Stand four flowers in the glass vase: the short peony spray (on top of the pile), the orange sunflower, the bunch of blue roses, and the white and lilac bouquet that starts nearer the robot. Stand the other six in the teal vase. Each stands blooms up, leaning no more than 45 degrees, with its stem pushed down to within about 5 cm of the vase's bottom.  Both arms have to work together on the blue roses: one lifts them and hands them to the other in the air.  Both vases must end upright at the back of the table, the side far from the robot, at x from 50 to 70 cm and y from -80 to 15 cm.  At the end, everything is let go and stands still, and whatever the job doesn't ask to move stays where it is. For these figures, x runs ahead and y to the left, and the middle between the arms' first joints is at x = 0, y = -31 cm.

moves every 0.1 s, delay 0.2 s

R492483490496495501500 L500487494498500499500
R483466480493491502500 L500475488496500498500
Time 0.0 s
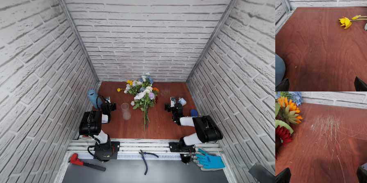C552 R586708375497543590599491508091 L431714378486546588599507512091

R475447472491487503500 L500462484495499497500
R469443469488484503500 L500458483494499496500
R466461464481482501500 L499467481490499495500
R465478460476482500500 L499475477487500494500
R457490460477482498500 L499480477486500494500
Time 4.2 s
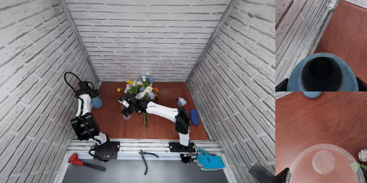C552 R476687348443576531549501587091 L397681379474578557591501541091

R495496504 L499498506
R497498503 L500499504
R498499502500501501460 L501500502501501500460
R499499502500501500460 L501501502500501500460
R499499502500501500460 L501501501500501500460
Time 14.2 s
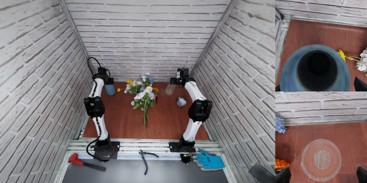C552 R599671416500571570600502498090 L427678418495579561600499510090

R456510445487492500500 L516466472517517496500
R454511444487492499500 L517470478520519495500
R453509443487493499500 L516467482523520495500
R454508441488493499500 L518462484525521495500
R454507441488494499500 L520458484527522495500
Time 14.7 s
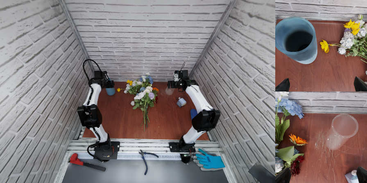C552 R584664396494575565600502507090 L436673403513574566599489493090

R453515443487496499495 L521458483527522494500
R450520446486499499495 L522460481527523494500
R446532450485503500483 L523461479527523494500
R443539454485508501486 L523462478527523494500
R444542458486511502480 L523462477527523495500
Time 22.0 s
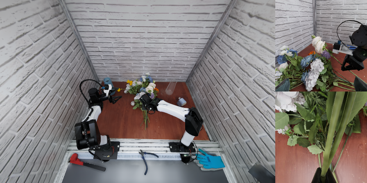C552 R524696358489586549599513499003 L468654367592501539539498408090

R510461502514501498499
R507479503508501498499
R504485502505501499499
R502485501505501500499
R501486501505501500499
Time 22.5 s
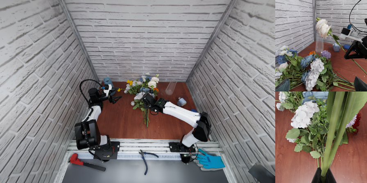C552 R527681358491577563599511502003 L468654367592501539539498408090

R500486501504500501499
R499487500503500502499
R500489500502500502499
R500493500
hold
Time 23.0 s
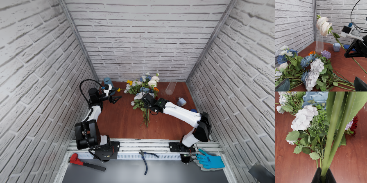C552 R528679358492575565600510502003 L468654367592501539539498408090

R499502499
R499502499
R499502499
R499502500
R499502500
R499502500
R499502500
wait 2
R515482512505500500499
R530462525511501499499
R542445534516501499499
R547433539519502500499
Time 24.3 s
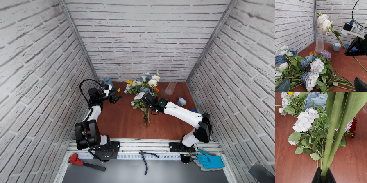C552 R529677359491574566600509503003 L468654367592501539539498408090

R546429540521501499499
R544430540521500498499
R544435539520499497499
R541436538519498497499
R539434538520497498499
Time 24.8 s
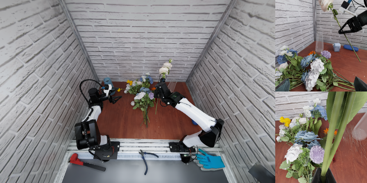C552 R548654374496559581600508499003 L468654367592501539539498408090

R539431539521496498499
R540435544524496498499
R540440548526496497499
R538451555527496497499
R536458560528495496498
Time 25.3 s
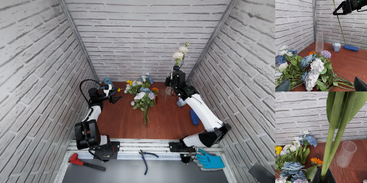C552 R569631388502539592600505496003 L468654367592501539539498408090

R535461562529495496498
R536459562531495496498
R532463554528495497498
R527466546525495497498
R522476537519494498498
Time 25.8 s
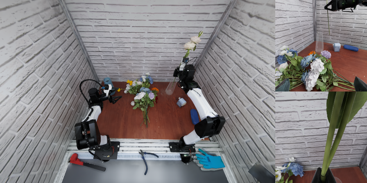C552 R589623411506514599600501494003 L468654367592501539539498408090

R520484533515494498498
R512488522511495499498
R505491512508495499498
R498490504506496499498
R497487501506496499498
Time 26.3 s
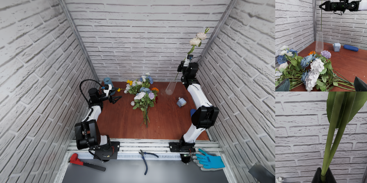C552 R600620425505500600600501495003 L468654367592501539539498408090

R498489501505497499498
R498490501505497499498
R499492501504498499498
R500496502503498499498
hold
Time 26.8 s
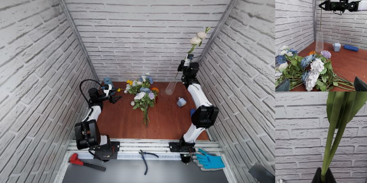C552 R599618425502496600600500498003 L468654367592501539539498408090

R501502502
R502504502
R502503501
R502502500
R501502500
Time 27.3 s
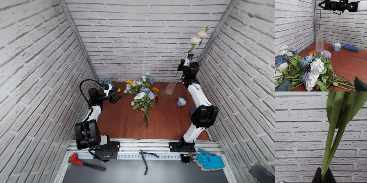C552 R598617426500493600600500500003 L468654367592501539539498408090

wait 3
R500510503498501499498
R500519506497501498498
R500528507496501498498
R499535507496501498498
R499543505497501499498
R499544503
R499544501
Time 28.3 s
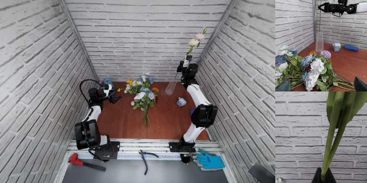C552 R599623427500496600600498499003 L468654367592501539539498408090

R498540500
R500540501502501501498
R501541502502501503498
R504541503501501506498
R507541503501501509498
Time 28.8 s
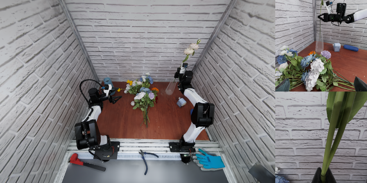C552 R599641428501499600600497499003 L468654367592501539539498408090

R510539503501500512498
R512539502501500514498
R512536502500500513498
R509532502500499513498
R505527501501499511498
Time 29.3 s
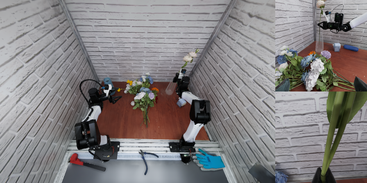C552 R602658430502501600600507497003 L468654367592501539539498408090

R503524500501499510498
R501518499500499507498
R500512498500499505498
R499506497500499504498
R499506497
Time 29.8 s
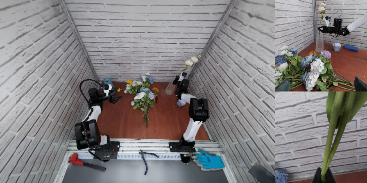C552 R605667431503502600598517497003 L468654367592501539539498408090

R499507497
R499508497
R499507498
R500503499
hold
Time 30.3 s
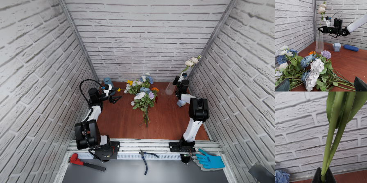C552 R605668430502501600598519498003 L468654367592501539539498408090

hold
hold
R500501500500500499528
R500501500500500499528
R500501500500500499520
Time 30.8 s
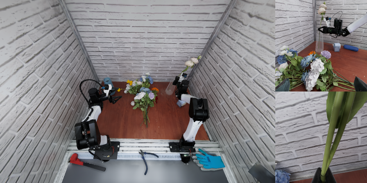C552 R605668430502501600598520498007 L468654367592501539539498408090

R500502500
R500503500
R500503500
R499503487
R499502475
R498498460499500500500
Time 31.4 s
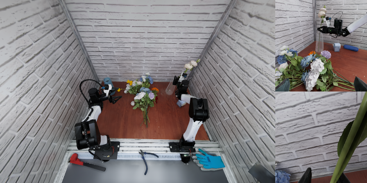C552 R605668430502501600598520498030 L468654367592501539539498408090

R496488452499499499500
R492482452496499498500
R488477455494498497500
R482479459487498495500
R477488460480497494500
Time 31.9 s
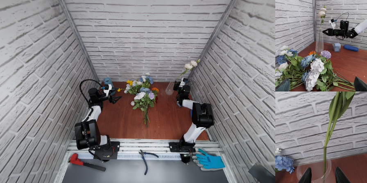C552 R604671414502507600598520497030 L468654367592501539539498408090

R471498461474496493500
R471506460470497493500
R475506460469498492500
R476504458468499491500
R478503457469499492500
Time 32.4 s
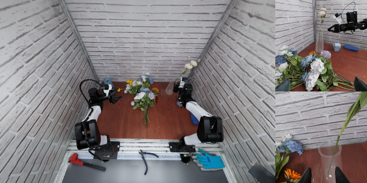C552 R594665400497528596599513500030 L468654367592501539539498408090

R479504455470499492500
R475513452470500497500
R470520449470502502500
R460532448472505513500
R455539449474508521500
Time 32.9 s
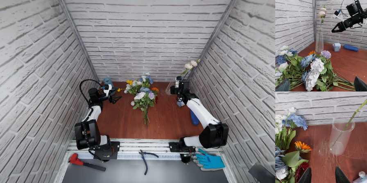C552 R582665388494558581600507502030 L468654367592501539539498408090

R450546451475511528500
R446550452475513532500
R445547456477514534500
R445542461479514534500
R451537473484513530500
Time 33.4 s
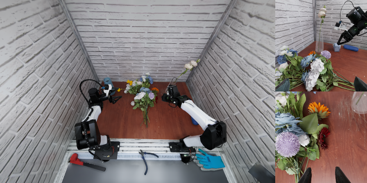C552 R561683370480578559594532490030 L468654367592501539539498408090

R455535483487511527500
R464534496492508519500
R472534505496506513500
R481518508500504508500
R488503507502502506500
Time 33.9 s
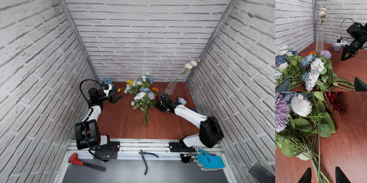C552 R546703361463581546579553470030 L468654367592501539539498408090

R492492505503501504500
R494492502502501503500
R496495500
R497496499
R497496498
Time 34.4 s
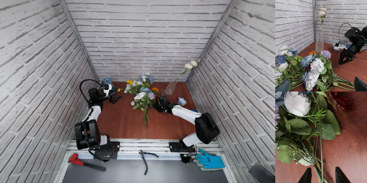C552 R543706363460579547576557468030 L468654367592501539539498408090

R498496499
R499496499
R501496500
R501497500
R501497500
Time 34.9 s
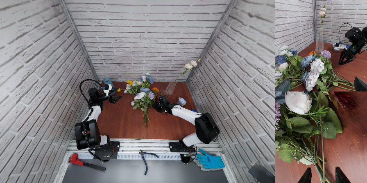C552 R542706362460578547575558468030 L468654367592501539539498408090

R501497500
R501498500
hold
hold
hold
hold
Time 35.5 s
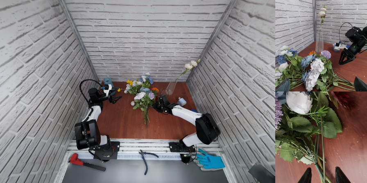C552 R542706362460578547575558468030 L468654367592501539539498408090

R495510509501500499491
R490521516501500499491
R485532522501499499495
R482539524
R485530521
R486519519504500501500
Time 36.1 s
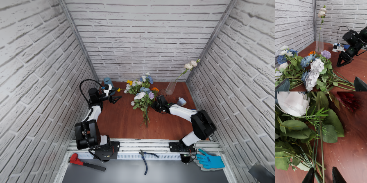C552 R540712365461580546576556467022 L468654367592501539539498408090

R489509515504500502500
R491508512503500501500
R494509508
R496510506
R497510503
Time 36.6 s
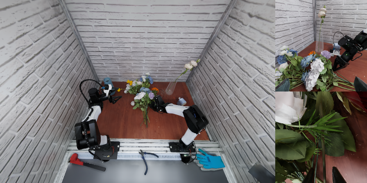C552 R536718370460578548576557469022 L468654367592501539539498408090

R498509503
R498508502
R499509502
R499509502
R499508501
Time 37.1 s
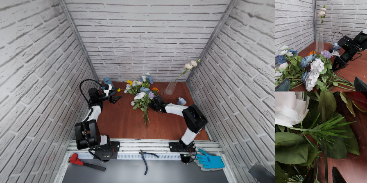C552 R535718371460578548576558469022 L468654367592501539539498408090

R499504500
hold
hold
hold
hold
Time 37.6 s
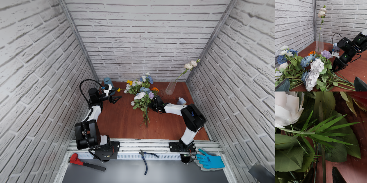C552 R535720372460578548576557469022 L468654367592501539539498408090

hold
R501501500500500500479
R501501500500500500479
R501501499500500500493
hold
hold
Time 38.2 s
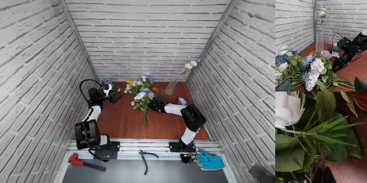C552 R535720372460578548576558469003 L468654367592501539539498408090

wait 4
R501501499
hold
hold
R503490498
R505479497501500499499
R508463494504500498499
R511448494508500497499
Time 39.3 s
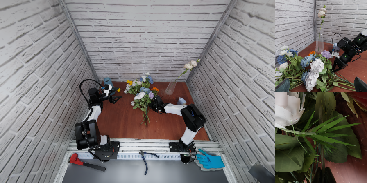C552 R535720372460578548576558469003 L468654367592501539539498408090

R513435495514500495499
R514431493517499492499
R515432494518499490499
R517433496518500489499
R521428504519501488499
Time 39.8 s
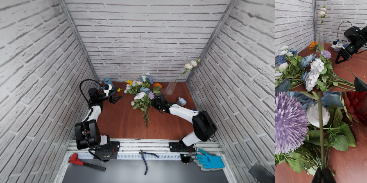C552 R539701369463573558578558476003 L468654367592501539539498408090

R525423510520502486499
R529417517521502485499
R533414521522503484499
R536414522521503484499
R540414523521504483499
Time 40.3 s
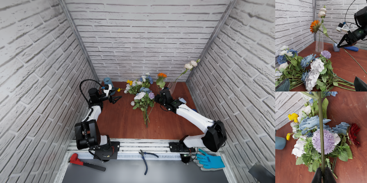C552 R545674372472561574585552490003 L468654367592501539539498408090

R539413521521504483499 L515508497494493507500
R537412520521504483499 L529516493488486514500
R536415522521503483499 L541523489484481521500
R536419524521503482499 L541531489480477525500
R540432533521504481499 L533542494476473526500
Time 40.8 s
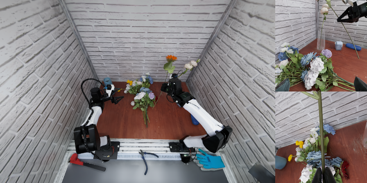C552 R558642382485542589592539497003 L474654365589508544545497411090

R541440540523504480499 L527547498475471526500
R543447547526503480499 L524545498476469527500
R541449551529501481499 L522540498477467527500
R540447553531500481499 L521538499476466525492
R538444554534499481499 L518541500474464523492
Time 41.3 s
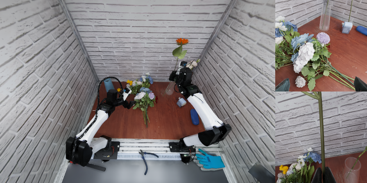C552 R576623397500522598598518496003 L495665358571544555563495422090

R534448549531498483499 L516544498471463520477
R530452543528497486499 L515544493470463517481
R524461533522496491499 L516542490469463513472
R521470527517495494499 L518541486469464512482
R511474514512495496499 L518541484469466511475
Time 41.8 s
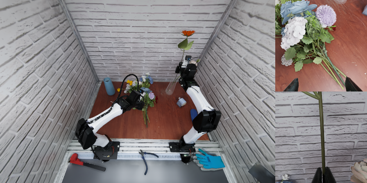C552 R594618420506497600600500494003 L511678354539576551585492448060

R503476505509496497499 L517540481470468510484
R496476498508496498499 L511542482474472509482
R495475496508497498499 L507544483478477509490
R496477497507497499499 L502547486484484507495
R497479497506498499499 L500549490489489506500
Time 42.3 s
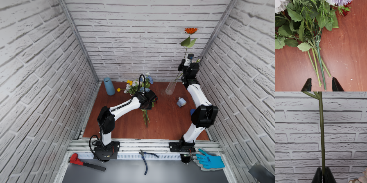C552 R600616426504490599600497496003 L523692351516594532598489483025

R497482497505498499499 L497535493493494504500
R499491499503499499499 L496524494495496503500
L497515494497498503500
L496512495497499503500
R501502501 L495512494497499504500
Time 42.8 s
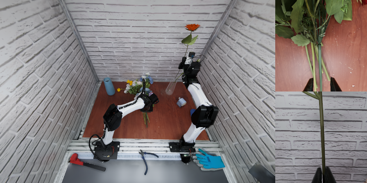C552 R599610425501484599600496498003 L524702350510597524599491495022

R501502501 L494512494497499504500
R501502501 L494512494497499504500
R501502501 L495510495497500503500
R500502501 L497505497
L499501498
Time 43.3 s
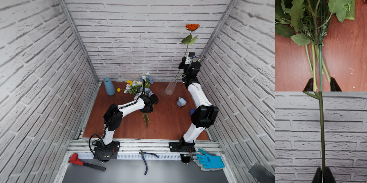C552 R599610425501484599600496498003 L524704349509597522600492496022

hold
hold
hold
hold
hold
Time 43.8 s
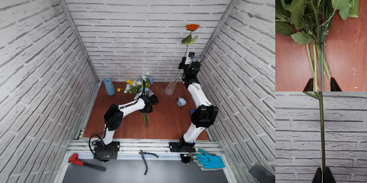C552 R599610425501484599600496498003 L523705349508597521600493496022

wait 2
R501510501499500499499
R500519502499501498499
R500528503498501497499
R500534503498501497499
R501533501
R501530499
R502533498503500499499 L503511503
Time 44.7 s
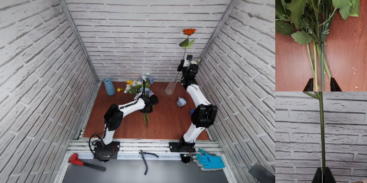C552 R599619427501488599600493498003 L523705349508597521600493496022

R502534497504500500499 L505524506
R501537497504500499499 L505533508
R500538497504500499499 L505538510
R498537499504500497499 L505530510
R495537500503500495499 L505522511
